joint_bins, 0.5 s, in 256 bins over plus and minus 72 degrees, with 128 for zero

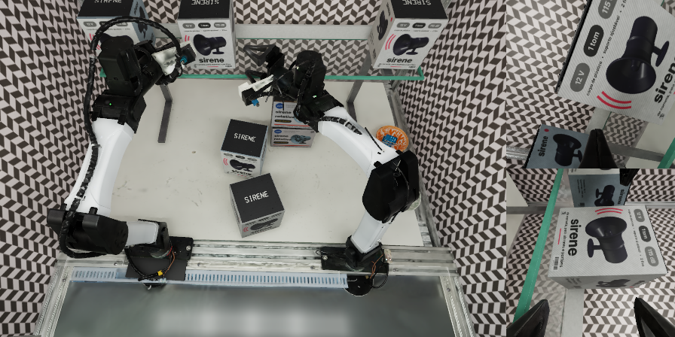R joints 32 100 88 12 -24 -91, 427 49 375, 55 84 -2, 0 2 100, 75. L joints -4 73 82 -16 12 65, 411 243 430, 95 -28 -13, -24 -40 -88, 0. Camera -172 3 919, 46 3 -89, 6 -100 0

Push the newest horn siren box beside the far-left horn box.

126 113 98 138 113 130 208 82 140 132 140 64 90 0
